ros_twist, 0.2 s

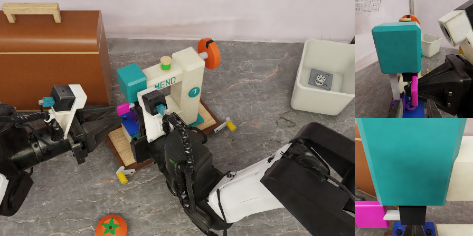R 381 48 140, 86 50 -6, 50 -86 0, 2. L 351 97 165, 50 -86 -2, -86 -50 -4, 24. Camera -29 0 681, 59 -4 -81, -2 -100 4

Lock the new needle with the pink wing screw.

right_twist: {linear: {x: 0.000, y: 0.000, z: 0.000}, angular: {x: 0.00, y: 0.00, z: 0.00}}
right_gripper: {position: 0.000}
left_twist: {linear: {x: -0.004, y: 0.013, z: 0.002}, angular: {x: 0.02, y: 0.03, z: 0.01}}
left_gripper: {position: 0.026}
